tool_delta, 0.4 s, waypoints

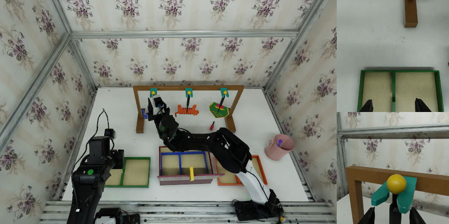R -72 652 579, -31 -18 93, 95 0 32, 39. L -222 712 327, 0 78 63, 100 0 0, 46. Camera 891, 0 79 61, 100 0 0

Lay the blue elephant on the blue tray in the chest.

R501499499500500500494 L500500500500500500501
